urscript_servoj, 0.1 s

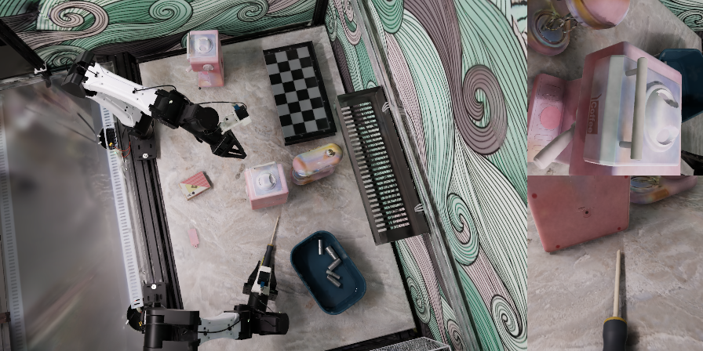R joints -8 107 46 -1 -67 -58, 355 -198 83, 32 88 -34, 94 -35 -2, 39. L joints -27 68 52 -20 4 -57, 323 127 229, 69 -43 -58, 16 -69 70, 28. Camera 343 -236 1417, 3 23 -97, 99 -13 0
servoj([-0.1473, 1.8647, 0.8064, -0.0122, -1.1696, -1.0060]) # right
rq_move(148) # right
servoj([-0.4646, 1.1877, 0.9046, -0.3446, 0.0667, -0.9966]) # left
rq_move(177) # left

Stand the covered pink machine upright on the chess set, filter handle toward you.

rq_move(145) # right
servoj([-0.4254, 1.2138, 0.9613, -0.3508, 0.1428, -0.9140]) # left
rq_move(181) # left
